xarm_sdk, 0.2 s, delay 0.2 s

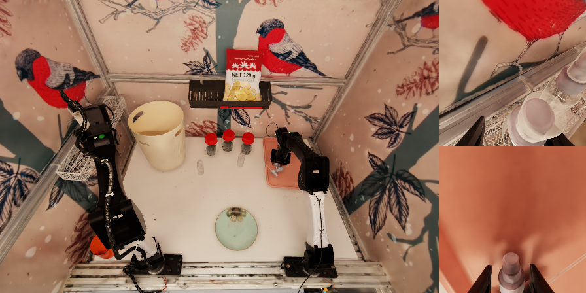R 509 -268 21, 11 -3 -99, -26 -96 0, 39. L 369 567 391, 51 77 -39, 83 -56 -2, 58. Camera -153 78 916, 66 -1 -75, 1 -100 3
right.set_servo_cartesian([508.9, -267.5, 20.9, -179.8, -6.6, -15.4])
right.set_gripper_position(357)
left.set_servo_cartesian([369.5, 567.2, 391.2, -177.0, -67.3, 53.2])
left.set_gripper_position(520)

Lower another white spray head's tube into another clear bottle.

right.set_servo_cartesian([508.9, -267.5, 20.9, -179.8, -6.5, -15.4])
right.set_gripper_position(359)
left.set_servo_cartesian([366.9, 555.4, 400.5, -179.4, -67.7, 54.6])
left.set_gripper_position(521)
